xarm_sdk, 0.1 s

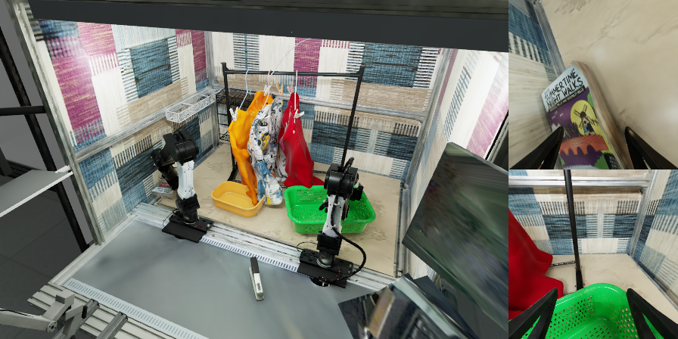R 370 -311 153, 100 -4 -6, -4 -100 -3, 90. L 200 516 42, 52 11 -84, -43 -83 -37, 81. Camera -884 -374 969, 78 33 -53, 39 -92 0
right.set_servo_cartesian([370.2, -311.3, 152.9, -153.6, -86.2, -28.9])
right.set_gripper_position(850)
left.set_servo_cartesian([200.1, 515.6, 41.7, -156.4, -22.8, -36.9])
left.set_gripper_position(765)

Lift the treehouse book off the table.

right.set_servo_cartesian([370.3, -311.3, 153.0, -153.5, -86.2, -29.0])
left.set_servo_cartesian([214.9, 512.2, 38.9, -157.7, -24.1, -35.7])
left.set_gripper_position(762)
